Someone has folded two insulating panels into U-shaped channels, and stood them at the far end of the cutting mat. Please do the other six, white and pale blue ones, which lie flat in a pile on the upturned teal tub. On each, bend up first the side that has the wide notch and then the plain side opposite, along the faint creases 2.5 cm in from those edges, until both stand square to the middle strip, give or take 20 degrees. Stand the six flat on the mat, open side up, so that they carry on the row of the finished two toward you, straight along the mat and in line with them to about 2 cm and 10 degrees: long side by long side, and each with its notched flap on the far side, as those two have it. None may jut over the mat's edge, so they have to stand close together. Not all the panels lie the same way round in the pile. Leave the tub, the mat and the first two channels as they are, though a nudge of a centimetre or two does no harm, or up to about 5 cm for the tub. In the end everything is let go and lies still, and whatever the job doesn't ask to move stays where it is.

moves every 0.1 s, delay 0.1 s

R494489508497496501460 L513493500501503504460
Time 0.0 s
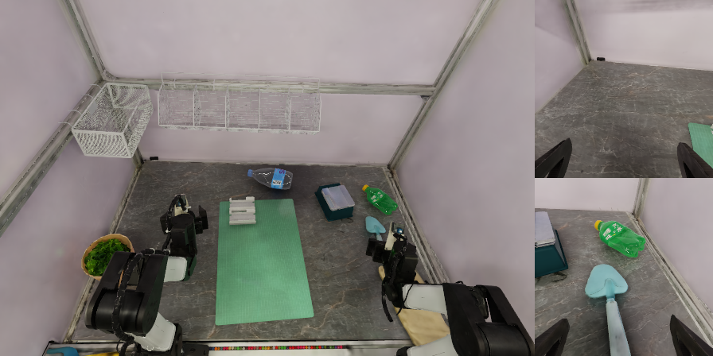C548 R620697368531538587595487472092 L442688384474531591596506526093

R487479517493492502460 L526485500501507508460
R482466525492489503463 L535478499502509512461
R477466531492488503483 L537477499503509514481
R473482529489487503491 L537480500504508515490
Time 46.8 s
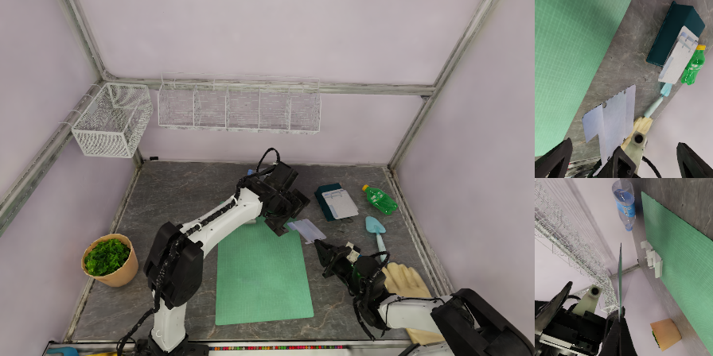C548 R550685356447518583473589464001 L535674370555580522562443553092

R500498500498501504500 L508524505497500503500
R500498500498501503500 L509523505498500503500
L510520506
L509515506
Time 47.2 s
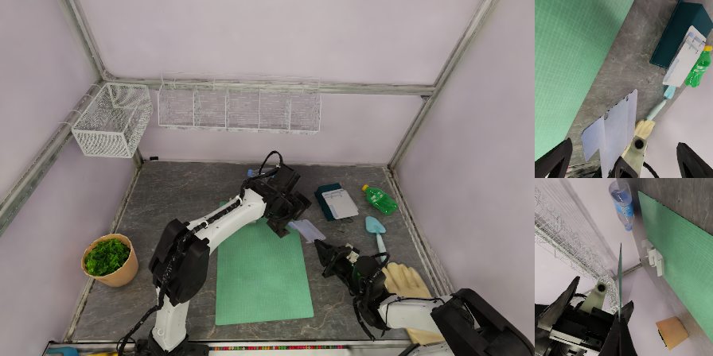C548 R550685356447518583469587462001 L537678370554581520563444554092

R500499500502499497500 L507513505
R500500500505499493500 L505511505
R500501500515496477500 L505510505499500502475
R500501500524494463500 L505510504499500502475
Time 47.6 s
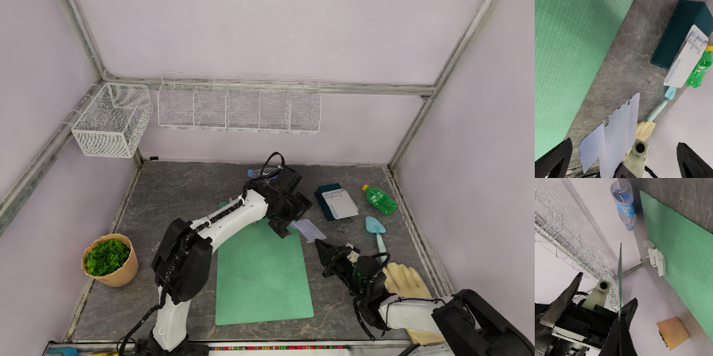C548 R550685356447517583474590465001 L537679370554581520563444554081

R500501500532492452500 L504510504499500502486
R499501499535490446500 L502510502
R498501498537489443500 L501506501
R498501498538489442500
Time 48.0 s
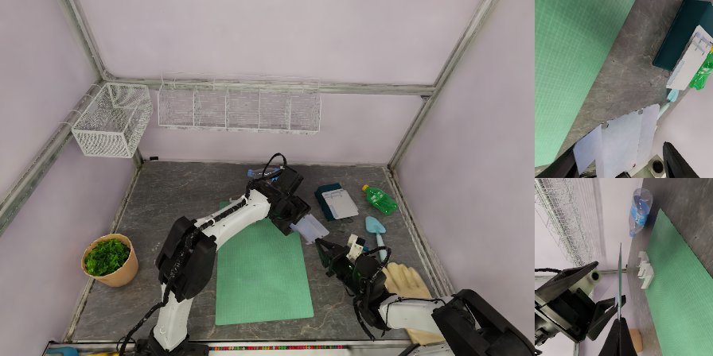C548 R552685357449516585520598493001 L538681371553582519564446554068

R498501498528491457500
R498501498518494472500
R497501498509496485500
R498501498505497492500
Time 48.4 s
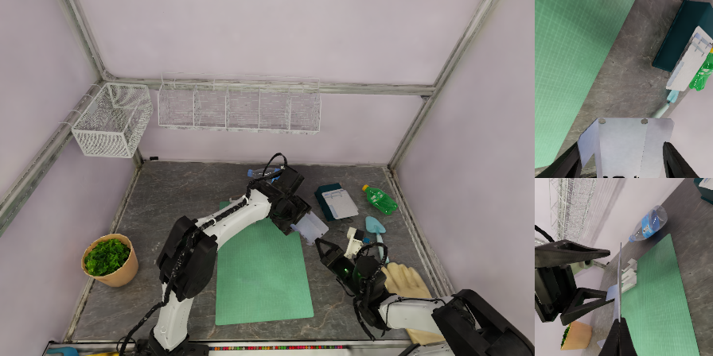C548 R553684358449516585550585514001 L538681371553582520564446554068

R498501498503497495500
R498501499502498496500
R498501499501498498500
R499501499
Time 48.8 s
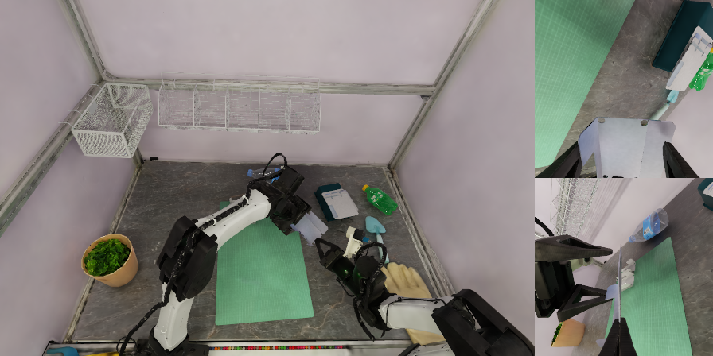C548 R553684358449516585554582517001 L538681371553582520564446554068

hold
hold
hold
hold
